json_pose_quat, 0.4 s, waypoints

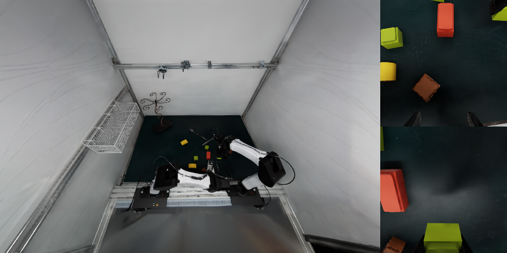R 224 -178 80, 4 3 -100, -19 -98 -4, 31. L 102 -77 72, 61 -10 -78, -16 -99 0, 52. Camera -133 65 886, 64 -1 -77, -2 -100 0
{"right": {"position": [0.224, -0.178, 0.080], "rotation": [0.016, -0.995, 0.094, -0.019], "gripper": 0.031}, "left": {"position": [0.102, -0.077, 0.072], "rotation": [0.027, 0.941, -0.076, 0.328], "gripper": 0.052}}

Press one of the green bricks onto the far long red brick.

{"right": {"position": [0.244, -0.125, 0.079], "rotation": [0.016, -0.995, 0.094, -0.015], "gripper": 0.000}, "left": {"position": [0.102, -0.076, 0.071], "rotation": [0.023, 0.942, -0.077, 0.326], "gripper": 0.054}}
